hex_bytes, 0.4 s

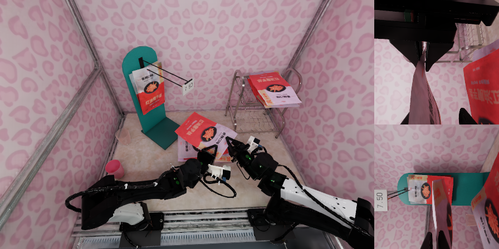R 186 582 417, -49 -5 87, -2 100 4, 5. L 120 599 372, 62 5 78, 0 100 -7, 43. Camera 870, 0 75 66, 100 0 0

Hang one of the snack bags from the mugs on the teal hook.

800800800800800800FD07FD8058507FB7EE843886
